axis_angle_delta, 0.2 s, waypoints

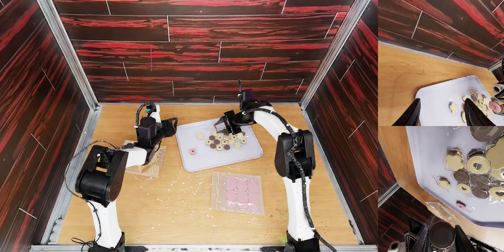R 496 -79 107, 15 70 -69, -77 -36 -53, 29. L 506 134 144, 86 -42 -29, -22 -82 52, 53. Camera -126 52 899, 63 0 -78, 0 -100 0

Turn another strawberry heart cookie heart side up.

right position: 1.3 -0.9 5.4; rotation: 0.97 0.24 0.04 27.1; gripper: 2.6
left position: 1.1 -10.1 3.4; rotation: -0.89 -0.38 -0.26 24.0; gripper: 5.4
